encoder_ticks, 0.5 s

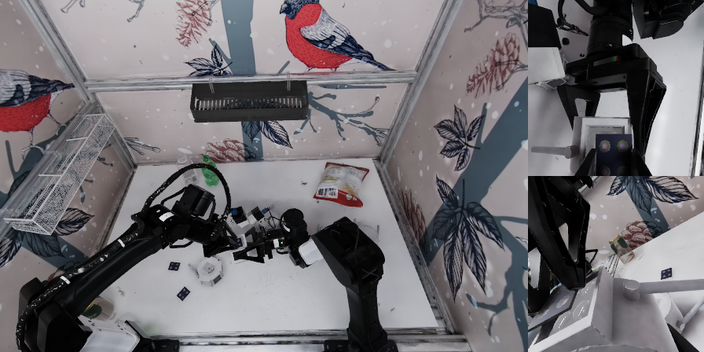R joints 31 116 45 68 -74 32, 256 34 145, -26 97 -1, 78 20 -59, 78. L joints -34 82 71 -48 26 31, 248 47 204, 13 -61 -78, -96 -28 6, 27. Camera -97 -62 895, 65 2 -76, 0 -100 -3
2405,3370,2557,2824,1207,2418,78,1662,2985,2859,1498,2345,2404,27

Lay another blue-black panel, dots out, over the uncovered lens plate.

2405,3370,2557,2824,1207,2418,66,1667,2975,2864,1521,2354,2422,22
